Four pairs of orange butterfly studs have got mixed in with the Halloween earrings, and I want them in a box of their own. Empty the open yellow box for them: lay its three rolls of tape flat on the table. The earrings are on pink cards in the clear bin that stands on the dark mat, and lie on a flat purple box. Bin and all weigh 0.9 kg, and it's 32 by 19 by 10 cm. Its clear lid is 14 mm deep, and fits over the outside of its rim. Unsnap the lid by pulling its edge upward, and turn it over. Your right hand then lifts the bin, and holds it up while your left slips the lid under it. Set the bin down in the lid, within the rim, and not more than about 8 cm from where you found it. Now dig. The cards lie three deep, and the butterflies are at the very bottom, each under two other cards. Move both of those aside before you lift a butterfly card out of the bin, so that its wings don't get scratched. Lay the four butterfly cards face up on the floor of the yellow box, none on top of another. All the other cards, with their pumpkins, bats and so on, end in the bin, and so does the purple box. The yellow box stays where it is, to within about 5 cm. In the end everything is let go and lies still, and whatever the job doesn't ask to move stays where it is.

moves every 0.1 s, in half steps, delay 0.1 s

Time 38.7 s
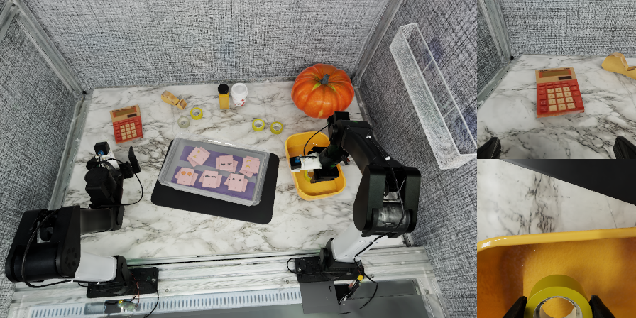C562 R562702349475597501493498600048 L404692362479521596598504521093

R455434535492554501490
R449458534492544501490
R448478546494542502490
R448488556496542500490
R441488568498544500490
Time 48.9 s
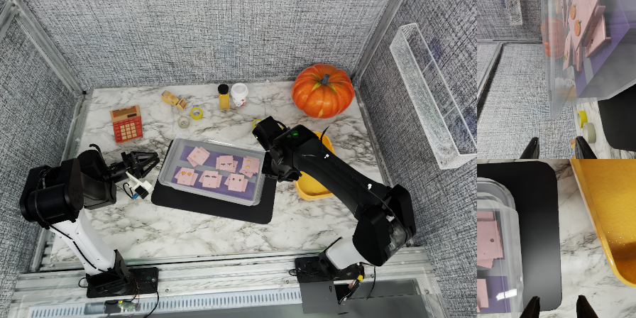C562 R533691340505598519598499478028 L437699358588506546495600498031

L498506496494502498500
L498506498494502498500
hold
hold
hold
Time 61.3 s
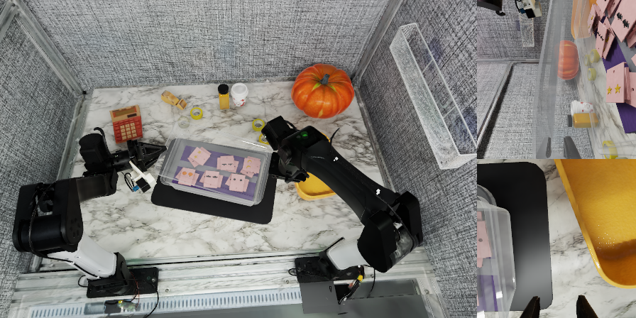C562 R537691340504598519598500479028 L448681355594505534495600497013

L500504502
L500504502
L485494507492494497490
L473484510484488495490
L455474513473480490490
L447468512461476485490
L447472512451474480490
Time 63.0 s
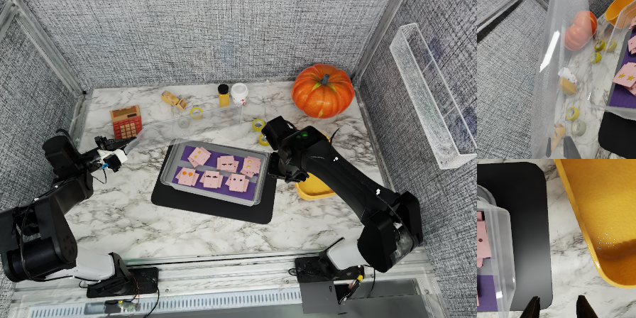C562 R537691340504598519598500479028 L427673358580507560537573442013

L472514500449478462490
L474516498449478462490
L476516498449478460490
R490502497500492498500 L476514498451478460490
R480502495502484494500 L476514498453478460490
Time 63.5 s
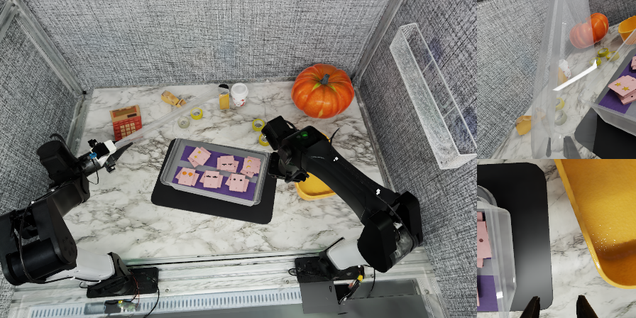C562 R537691340504598519598500479028 L422674358575508566557544430013

R461502491503470490500 L476514498455478461490
R445502486505456486500 L476512498457478461490
R437500487505450482500 L478512498459478461490
R436496491509448483500 L478512498459480461490
R438492495511448483500 L480510499461480461490
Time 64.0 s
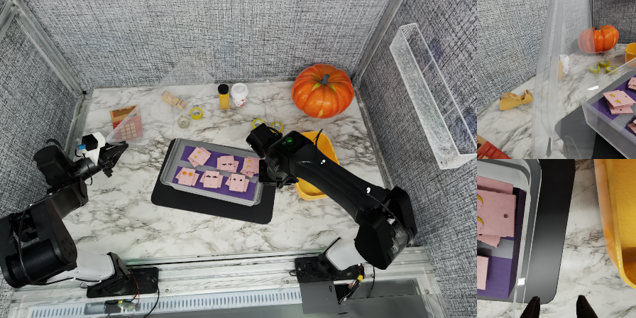C562 R527692336506598521600494503028 L418676357569510571571508430012

R440492494511446483500 L480510499461480459490
R438492493509446483500 L480512499461480459490
R436494495509446483500 L480512499463478459490
R436494495509444481500 L480510499465478459490
R438494493511444481500 L482510499465478459490
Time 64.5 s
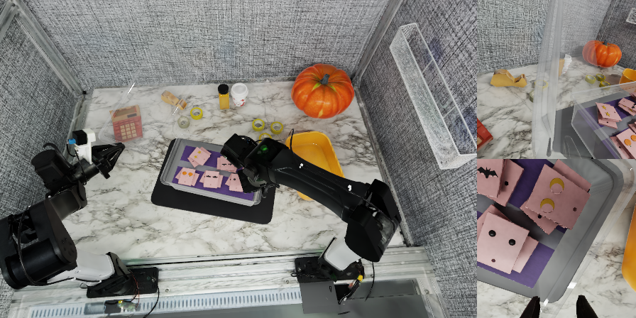C562 R515692333506596526592484535028 L415678357565511576575472440012

R436494491511444481500 L482508501467480457490
R436494491511444481500 L482506501469480460490
R434494491509444483500 L482506501469480458490
R434494491509444483500 L482510501469480458490
R434494491509444483500 L484510501469480458490
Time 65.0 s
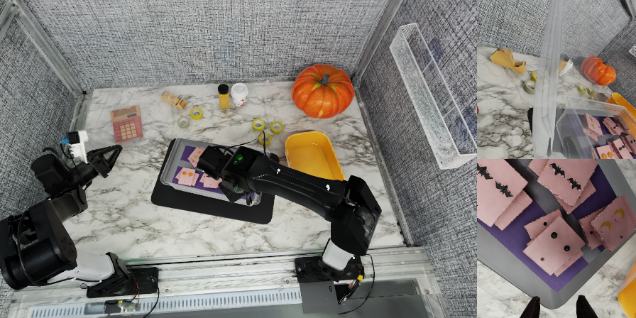C562 R502692331505595532573475564028 L412680357560511579568440457012

R435494489511444481500 L484510501471480458490
R435496489511442481500 L484510501471480456490
R437496489509444481500 L484510503473482458490
R454496495507458486500 L488508503480484468490
R460496495507464488500 L488508503482486473490
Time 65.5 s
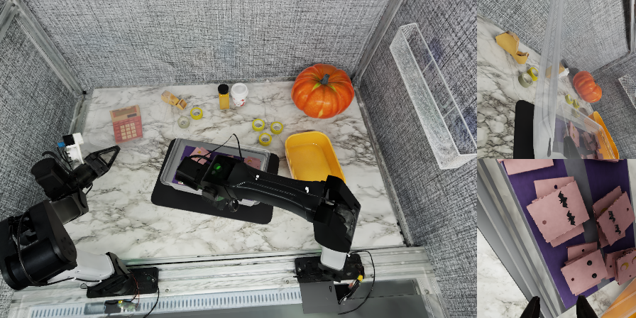C562 R490692328502593537546467582028 L410680357556511582551418476013

R466496493507468488500 L490512503482486473490
R462496493507468488500 L490512503484486475490
R470498494507476490500 L490510503489488481490
R478500494505480490500 L492510503489488481490
R480498495505482492500 L492510503489488481490
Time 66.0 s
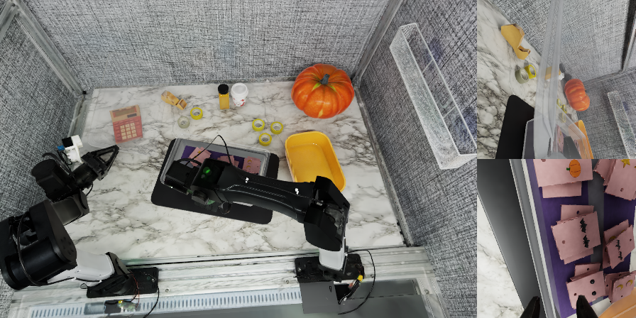C562 R485692327501592539532463587028 L409681357554511583538408488013

R478498494505480492500 L492512503488488479490
R481498493505482492500 L492512503489490481490
R482498493505484492500 L492512505484488473490
R482498495504486494500 L494512506480486466490
R488500495502490494500 L496510506479486462490
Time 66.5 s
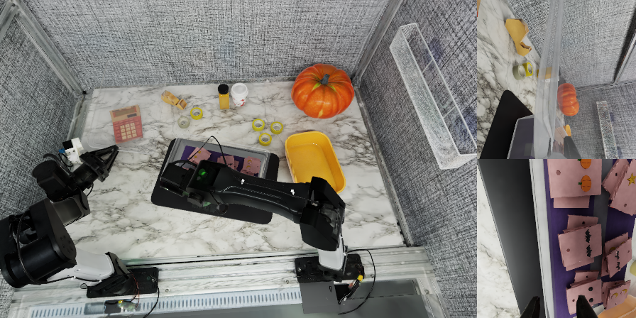C562 R482692327499592540523461589028 L409681358552511584522402499013

R492500495502492496500 L497510508481486462490
R494500496502494496500 L497508508486490471490
R494500496502496496500 L498506506490490479490
R494500496 L500504504497494490490
R494500496 L500504504500494496490
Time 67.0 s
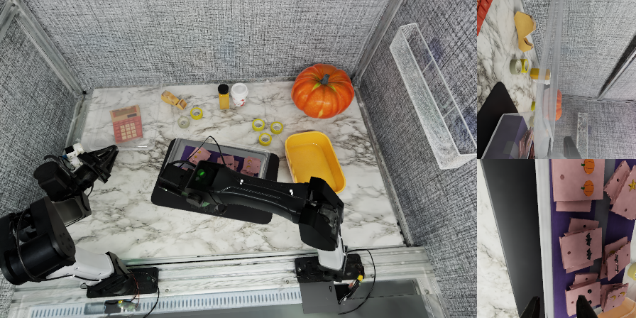C562 R481692327499592540522461590028 L408682358550511586502401511013

R496500496 L502504504
L502506502
L502506502504496504490
L500506502
hold
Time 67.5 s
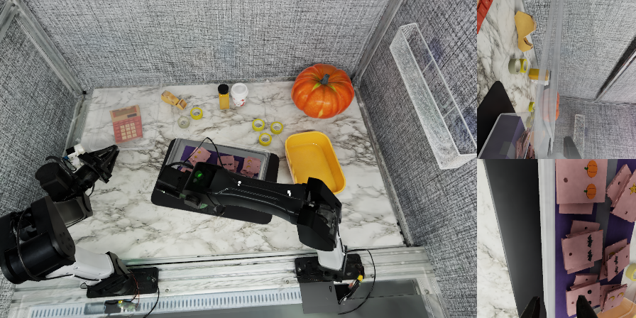C562 R481692326500591541520460590028 L408683358549510586501401511013

hold
hold
hold
hold
hold
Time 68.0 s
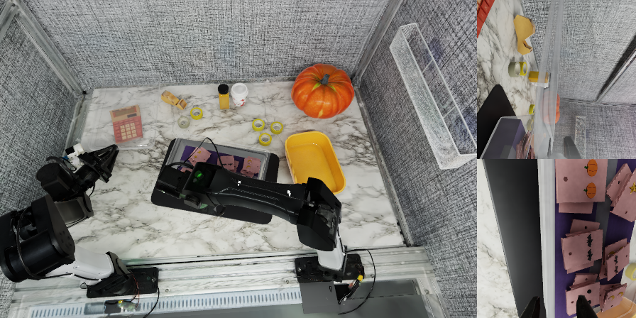C562 R481692326500591541520460590028 L408683359548510587503400510013

hold
R498504500504500500500
R498506500506500498500
R496512500512500499500
R496520502514502497500
R498526504516502497500
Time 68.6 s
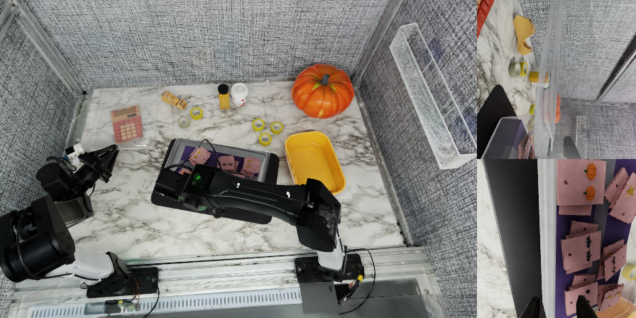C562 R480692326500590545518456588028 L408683359548510587503400509013

R499532508516504497500
R503534514516506497500
R501536518514506499500
R501528516510506501500
R503526516506504500500
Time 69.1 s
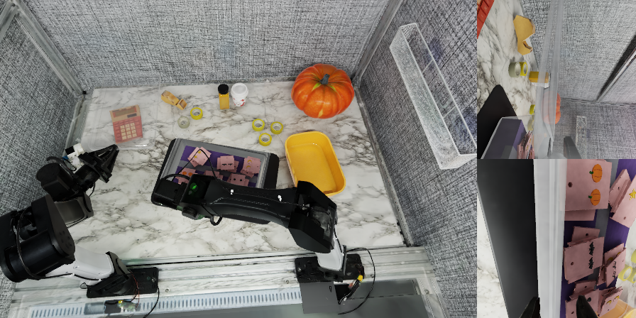C562 R480697327503586551517449584028 L408683359548510587503400509013

R503524516
R505526516
R507526515
R507526515
R509526517
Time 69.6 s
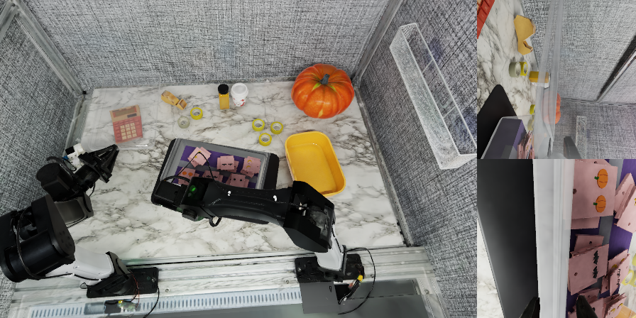C562 R478700328502585552517448584028 L408683359548510587503400509013

R511524519
R513522517
R511520515
R511516511
R511514511
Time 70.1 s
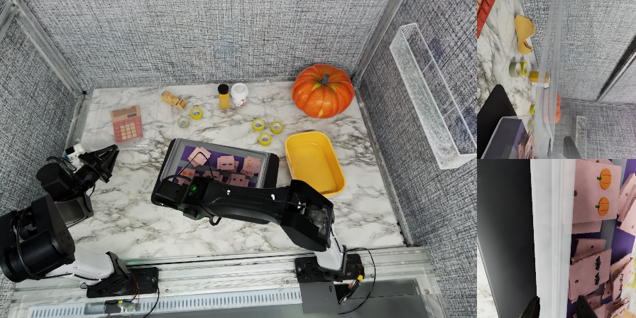C562 R478701329501585553517448584028 L408683359548510587503401510013

R511514509
R511514509
R511514509
R512512507
R506506504
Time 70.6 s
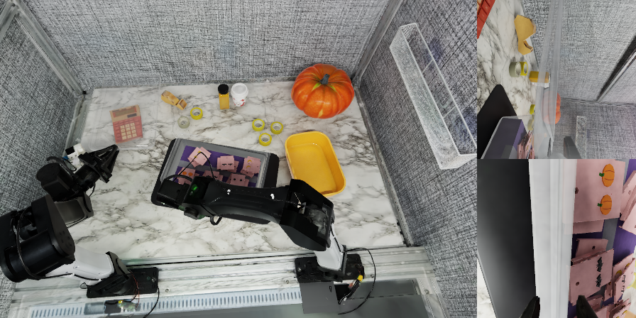C562 R479703330503585553518448584028 L408683359548510587503401510013

hold
hold
hold
R500500500500500500472
R500500500500500500472
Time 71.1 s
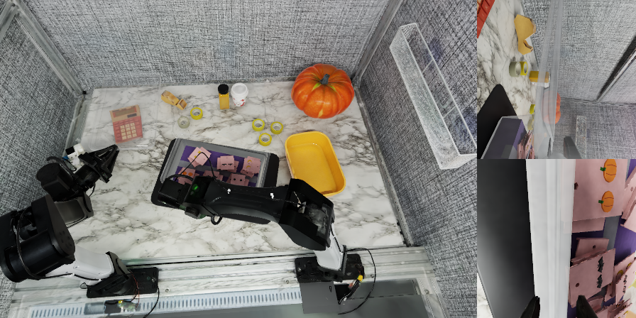C562 R480703330503585552518448583012 L408683359548510587503401510013

R500500500500500500489
R502498502502500500489
R502498502502500500489
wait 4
R502492502
R502484502
R504466502504498498490
R506450500504496498490
R516426499504484498490
R526404496506474500490
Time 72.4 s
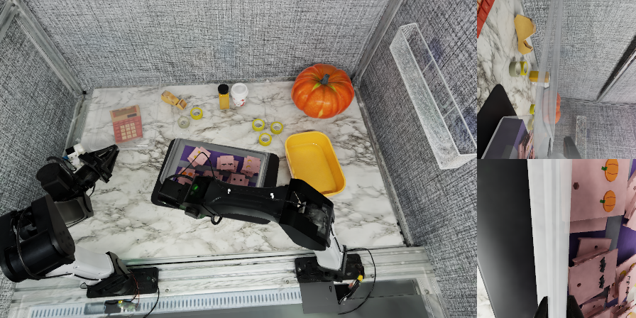C562 R480703330502586551519449584011 L408683359548510587503401510013

R543380493508460501490
R555358494512452503490
R550340498515450509490
R521356514519466515490
R512354521525466520490
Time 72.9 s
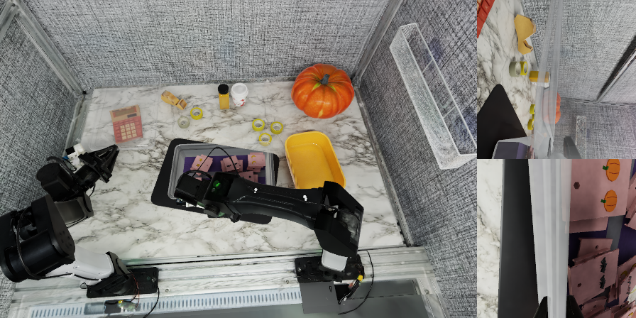C562 R491693324496590543492457590011 L408683359548510587503401510013

R514354521524462522490
R523344516522456524490
R515356517522468526490
R511356517524470528490
R507360517522468528490
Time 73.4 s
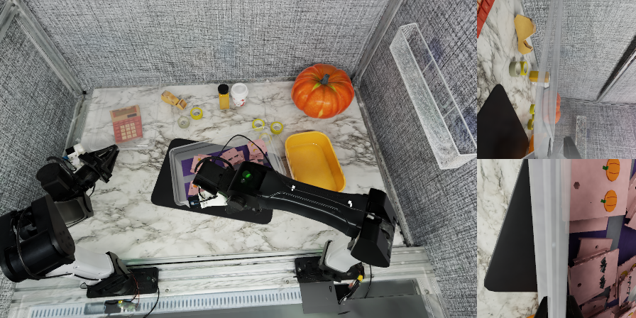C562 R499682324488591540472459587011 L408683359548510587503401510013

R505362514520468530490
R501356514522470534490
R489358517525476538490
R476364520527482540490
R466374524527488542490
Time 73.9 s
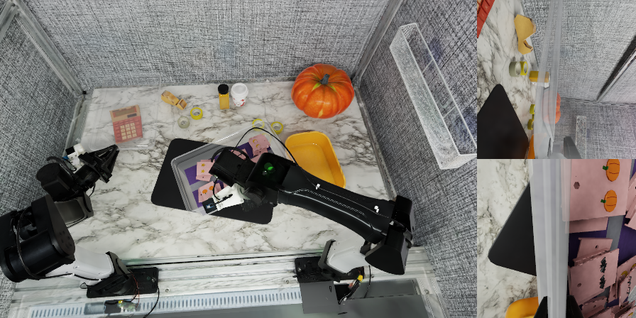C562 R506676322486593533456464582011 L408683359548510587503401510013

R462382525527494542490
R462386525527498544490
R460386527527500544490
R460384527527502544490
R460384529527502546490
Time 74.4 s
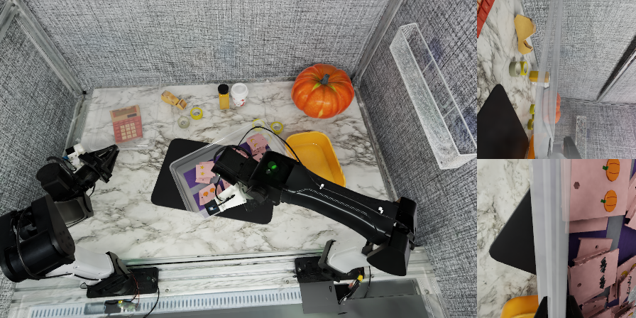C562 R506676322485594532453465581011 L408683359548510587503401510013

R462390527527502544490
R466408526523502538490
R466438524518502527490
R468468522513502517490
R475492518507502511490
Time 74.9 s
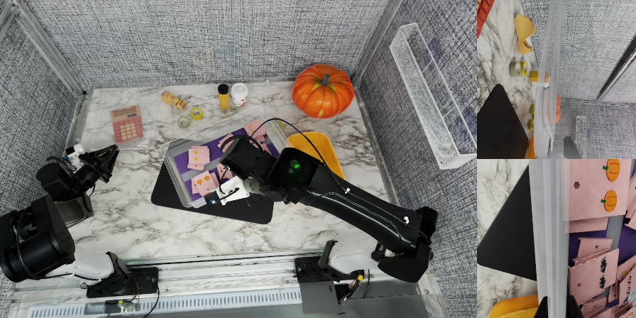C562 R503662324470586541460450577011 L408683359548510587503401510013

R481500513506502506490
R483502509
R487504507
R492508505
R496510504
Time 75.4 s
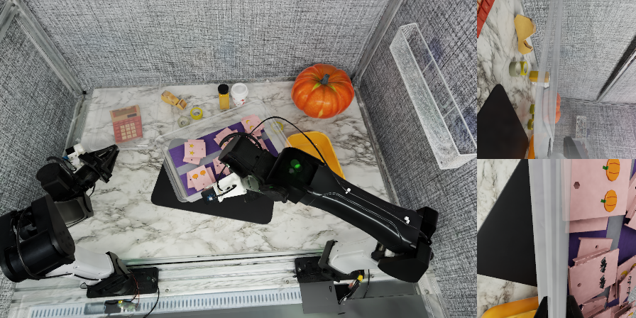C562 R501660325467584543463446576011 L408683359548510587503401510013

R498512500
R500512498
R502510498
R504504498
hold
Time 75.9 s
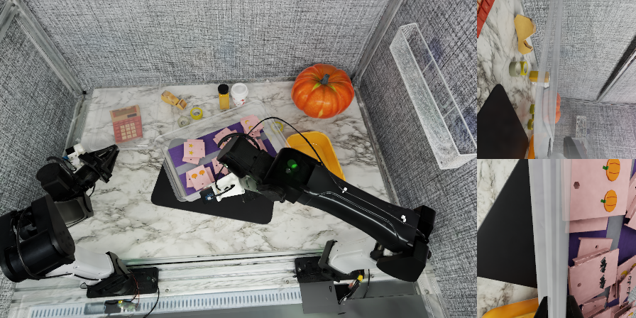C562 R501662326468584543462447576011 L408683359548510587503401510013

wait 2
L504504498
L508510495500502498490
L515520491500504496490
L519528489502504496490
L525528488502506496490
L527522486506508496490
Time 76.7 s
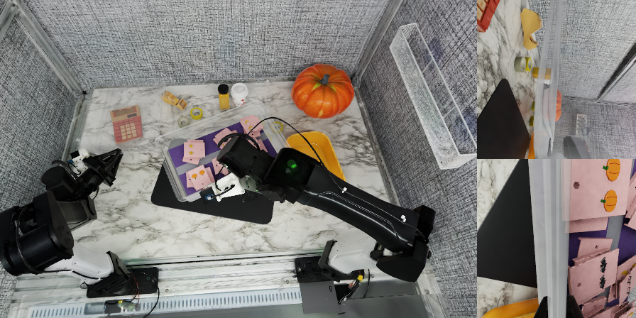C562 R501662326468584543463447576011 L411689357550511586500401513013

L529512486508512499490
L531510484508514501490
L538506481508520503490
L542504477508526503490
L546506473504532502490
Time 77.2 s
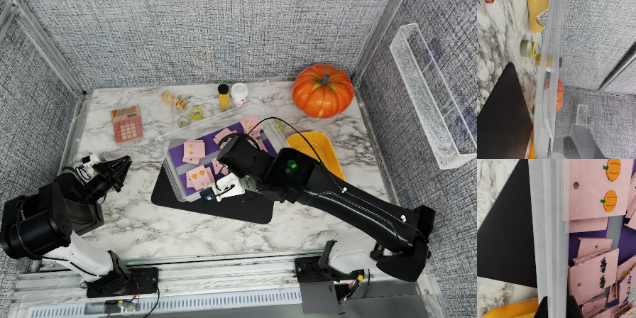C562 R501662326468584543462447576011 L417693354558509581499401512013

L550506470504536504490
L555508466502542504490
L557508464500544504490
L557502466500546504490
L555498466502546506490
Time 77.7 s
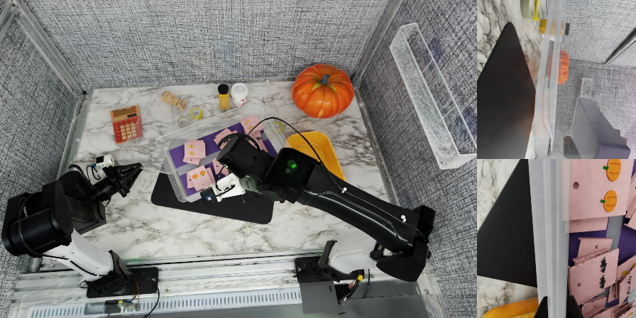C562 R501662326468585543462447576011 L427695348575510565502401513013

L555498464500546504490
L557504458496546502490
L560510452492548499490
L560510444490548497490
L563508439490550495490
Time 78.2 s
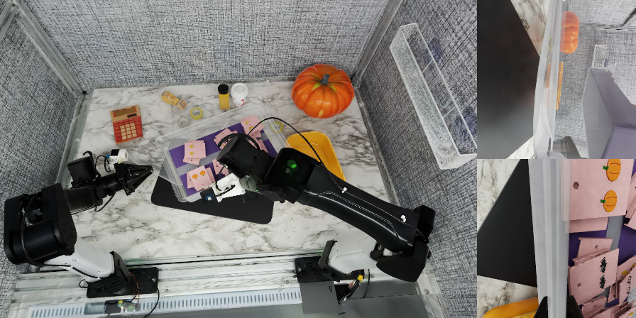C562 R501662326469585543462447576011 L435695346588516544513401510012

L569508431486552493490
L576502425485556491490
L578492424487558491490
L578484424487558491490
L574482425484554493490
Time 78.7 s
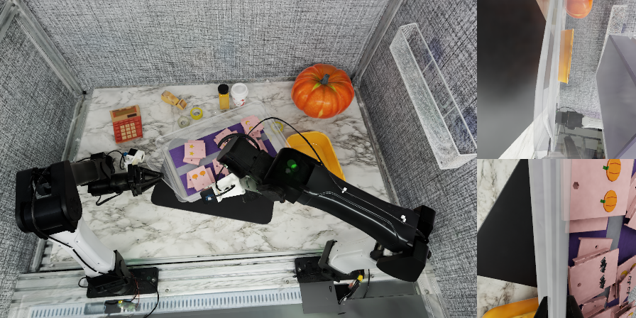C562 R501662326469585543462447576011 L445700341597518519517402507013

L553480436484540493490
L538478445482530495490
L525480458482522497490
L518484471482518497490
L518492473480516499490
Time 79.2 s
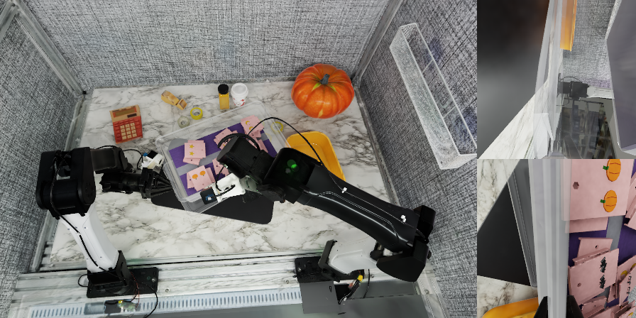C562 R501662326469585543462447576011 L454700333598519496519402502013

L516496475478512500490
L510494477476508502490
L505496482476504502490
L503500486476502504490
L501502490478500504490
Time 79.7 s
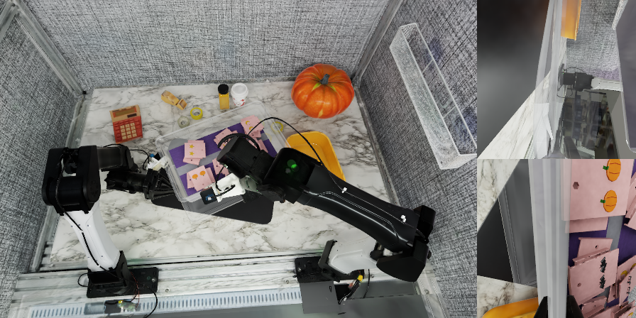C562 R501662326469585543462447576011 L456702332597521490521402503013

L503502490478500504490
L501498488478498502490
L501494486478498502490
L501490484478498500490
L501488484480500499490
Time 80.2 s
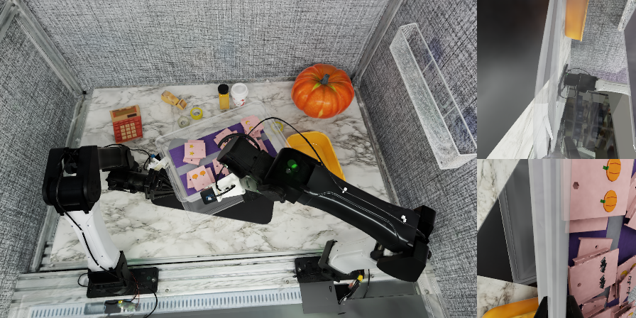C562 R501662326468585543462447576011 L456704332597523490524403505013

L501488484482500501490
L501488484482500501490
L501488484482500501490
L501490484484500499490
L501490486486502499490
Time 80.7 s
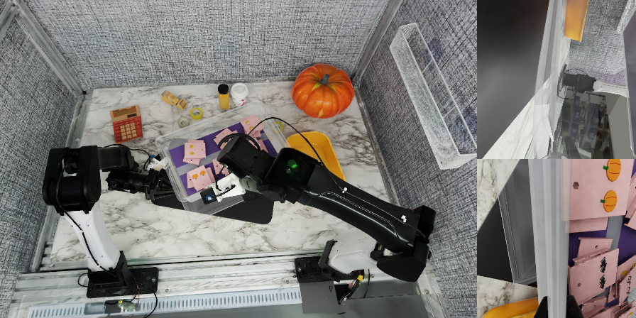C562 R501662326468585543462447576011 L456703332597522490523403510013

L501492490490502499490
L500494494
hold
hold
hold
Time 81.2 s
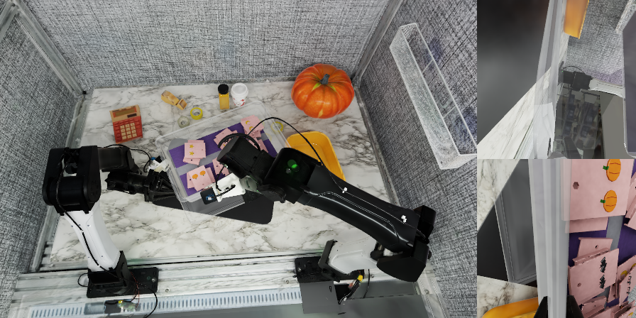C562 R501662326468585543462447576011 L456702330597521488523404514013

hold
L500502504502500500514
L500502504
L500502504
L500502504502500500491
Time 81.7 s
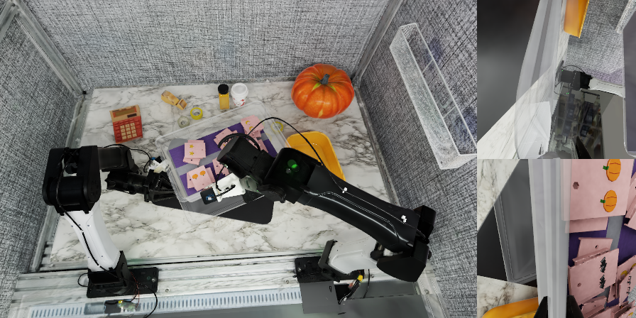C562 R501662326468585543462447576011 L456702330597522487523404514025

L500502504502498500490
L500502504502498500494
hold
hold
hold
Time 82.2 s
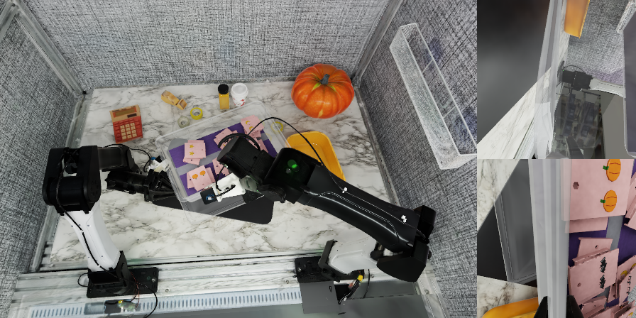C562 R501662325468585543462447576011 L456702330597522488524404514016

L500504500502500502500
L500506500504500504500
L500510498507500511500
L500514496509502515500
L500516498513504519500
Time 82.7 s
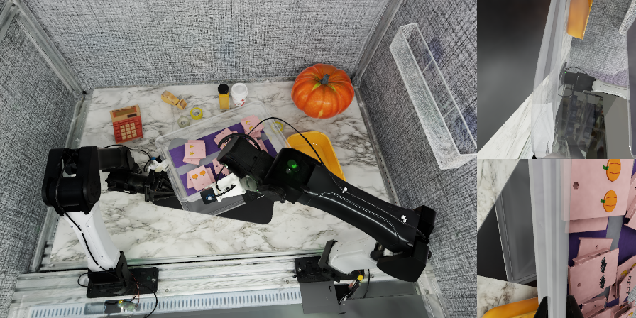C562 R501662325468585543462447576011 L456704330596525488527404512016

L500520502514504521500
L498524502512504521500
L498526502512502523500
L496526504514502523500
L496526504514502523500
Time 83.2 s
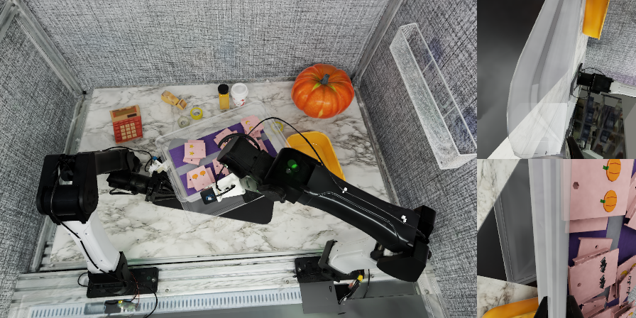C562 R501662325468585543462447576011 L457707329592537488538408505016

L496524506514502521500
L496526506514502521500
L496524506513500519500
L496524506513500517500
L497522508511498515500
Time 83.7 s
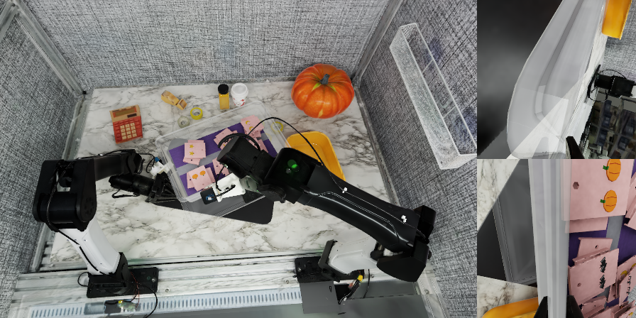C562 R501662325468585543462447576011 L456711329587548489548412500016

L497520508511498515500
L495518508509496513500
L491516509509496511500
L485514509507494509504
L479512506507494509500
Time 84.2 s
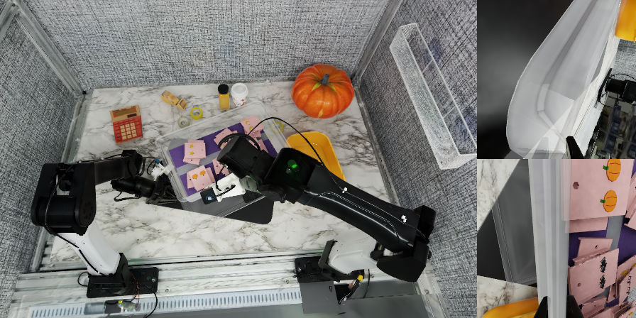C562 R501662325468585543462447576011 L456715329584553491554416500017

L472506500508492507500
L464500499508492505500
L452488492508488505500
L445480484508488507500
L432462465505482510500
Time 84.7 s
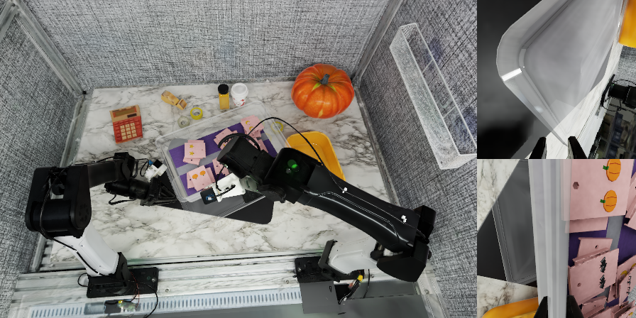C562 R501662325468585543462447576011 L449714328583555499555417503019

L423450452503480512500
L420442442501478514505
L419440436497478514505
L433450435493482512500
L446458438491486509500
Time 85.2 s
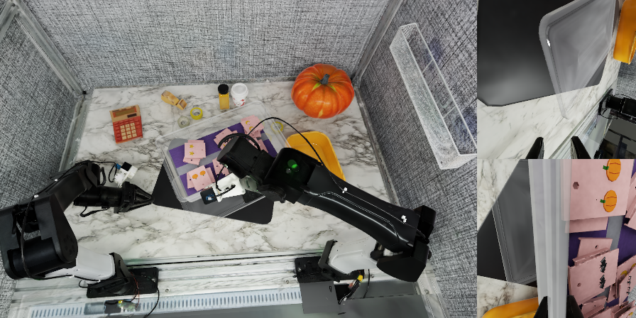C562 R501662325468585543462447576011 L433702321577561518560421512024

L468472451491494507500
L479480464494498506500
L488488479
L491492489
L492494495502504504500
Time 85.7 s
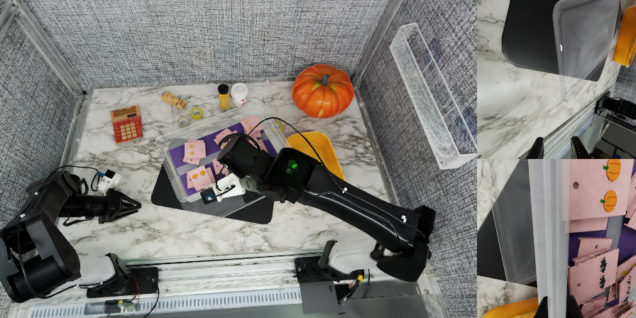C562 R501662325468585543462447576011 L429698315575563518560423519024

L492496499504504504500
L492496499504504504500
L492496501504502504500
L494498502
hold
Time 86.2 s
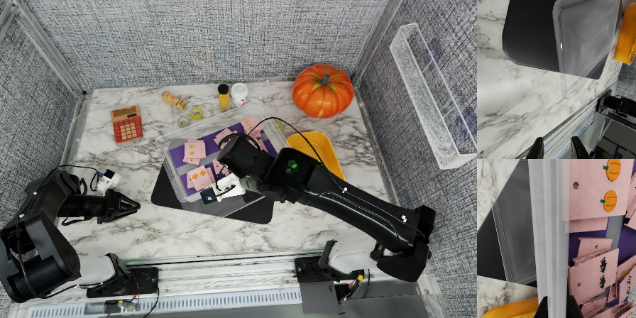C562 R501662325468585543462447576011 L428698315575564517562423517024

hold
hold
R500522500498500498490
R500544500494498498490
R500574500492498495490
